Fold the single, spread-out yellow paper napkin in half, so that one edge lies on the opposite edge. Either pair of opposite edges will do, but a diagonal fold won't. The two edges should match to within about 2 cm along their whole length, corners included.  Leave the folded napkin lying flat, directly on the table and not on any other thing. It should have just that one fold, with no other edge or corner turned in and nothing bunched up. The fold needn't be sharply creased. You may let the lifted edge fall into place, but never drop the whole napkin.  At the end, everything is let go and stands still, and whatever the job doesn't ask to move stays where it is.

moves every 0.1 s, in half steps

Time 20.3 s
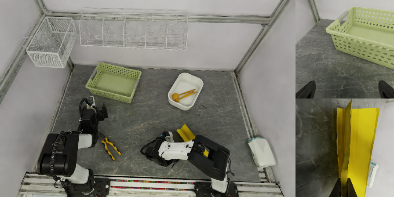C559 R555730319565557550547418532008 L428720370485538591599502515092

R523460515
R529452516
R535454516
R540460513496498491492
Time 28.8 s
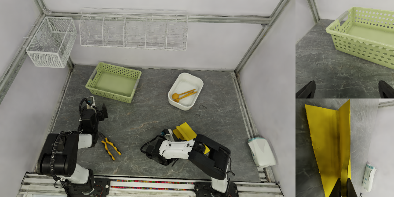C559 R555728322564553556546415527008 L428720370485538591599502515092

R507512475484506500492
R503514474484506500492
R504512476485504500492
R508508479486504498492
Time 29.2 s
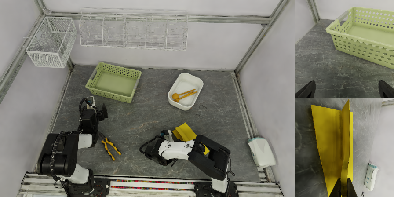C559 R553728321563555554548417528008 L428720370485538591599502515092

R512508480488504497492
R513506483489504495492
R513506483489504495492
R513506483489504495492
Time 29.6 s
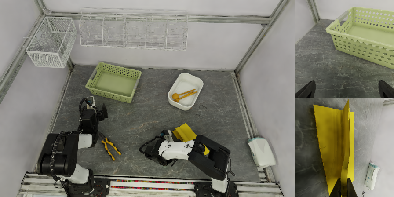C559 R553729321563556553549418529008 L428720370485538591599502515092

R512504485491502495492
R512502487493502494492
R513500491493500494492
R512500493495500495492
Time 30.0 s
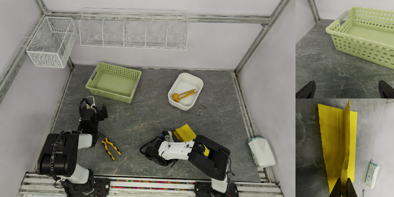C559 R554729319564557551548418531008 L428720370485538591599502515092

R509500496
R504498499
hold
hold
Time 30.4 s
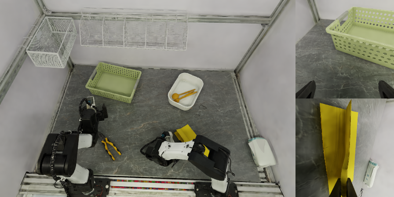C559 R555729319565557550547418532008 L428720370485538591599502515092

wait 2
R499500502502500501518
R499500502502500501518
R499500502502500501514
hold
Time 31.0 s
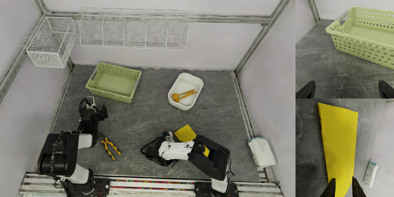C559 R555729319565557550547418532025 L428720370485538591599502515092

hold
hold
R478490488499500504500
R457478476497500510500
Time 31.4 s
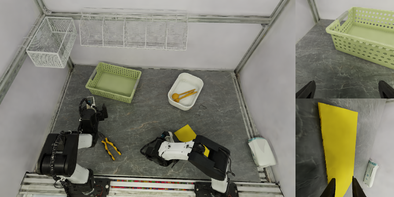C559 R554729318565557550547418533025 L428720370485538591599502515092

R446454469490502522500
R448436469481504532500
R473410476475506539500
R484388481471502544500
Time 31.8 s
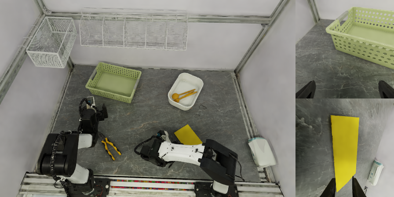C559 R546720315555570546559429537025 L428720370485538591599502515092

R495418486477500531500
R501456490481500516500
R499492489485498502500
R496500493489500501500
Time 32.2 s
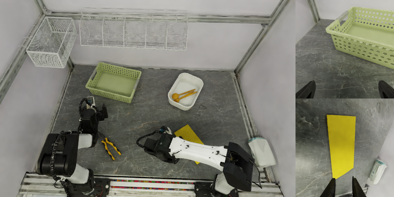C559 R547712314548577541565437542025 L428720370485538591599502515092

R492500498495500505500
R492498500496500505500
R491498502
R493498502
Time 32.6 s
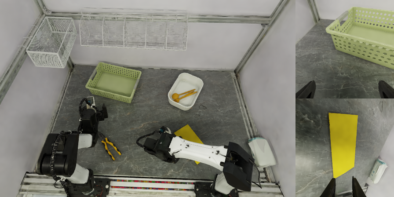C559 R546712313548578539565438544025 L428720370485538591599502515092

R495498503
hold
hold
hold
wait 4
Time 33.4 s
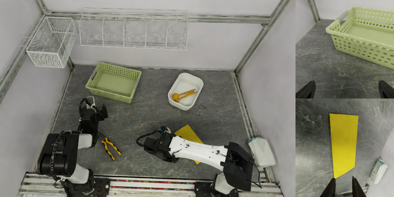C559 R546712313547579539566439544025 L428720370485538591599502515092

hold
hold
hold
hold
